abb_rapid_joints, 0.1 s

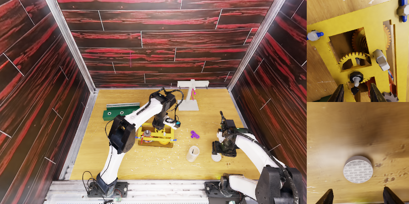R joints -1 69 39 -61 0 6, 166 -307 63, 0 0 -100, -13 -99 0, 68. L joints -41 124 113 -80 1 68, 314 28 116, -1 0 -100, -94 33 1, 33. Camera -124 62 885, 63 0 -77, 0 -100 -1
T_ROB_R: MoveAbsJ [-1.4,68.9,39.3,-60.8,-0.2,5.7], vmax, fine, tool0;
T_ROB_R: g_MoveTo 67.7;
T_ROB_L: MoveAbsJ [-41.4,124.0,113.1,-79.8,0.9,68.0], vmax, fine, tool0;
T_ROB_L: g_MoveTo 32.7;

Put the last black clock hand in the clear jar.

T_ROB_R: g_MoveTo 67.8;
T_ROB_L: MoveAbsJ [-41.8,123.6,110.2,-76.6,0.6,70.6], vmax, fine, tool0;
T_ROB_L: g_MoveTo 33.5;
